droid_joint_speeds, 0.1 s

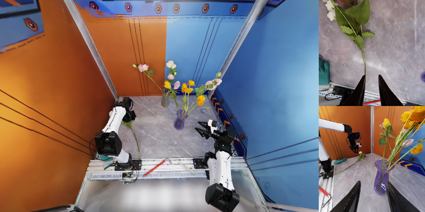R joints -27 30 19 8 -82 -1, 198 -219 252, 57 82 -1, 82 -57 1, 56. L joints -1 91 83 -74 0 -28, 310 294 164, 16 -1 -99, 43 -90 8, 28. Camera -133 59 878, 64 -1 -77, -2 -100 -1

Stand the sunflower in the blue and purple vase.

[0.00, 0.00, 0.00, 0.00, 0.00, 0.00, 0.41, 0.11, 0.19, 0.16, -0.18, -0.02, -0.05, 0.71]
